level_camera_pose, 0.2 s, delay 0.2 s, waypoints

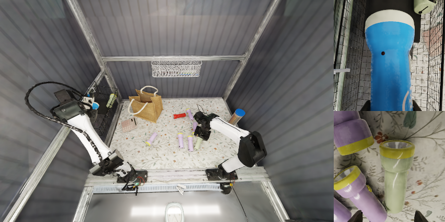R 241 780 373, -2 100 0, 88 2 -47, 50. L -445 496 374, -35 79 50, 93 36 8, 37. Camera 875, -1 77 63, 100 1 0
R560695343498600500588502453050 L389624344465579550593536508037

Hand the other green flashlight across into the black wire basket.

R562695342500600499588500453048 L388622344463577552592537509017
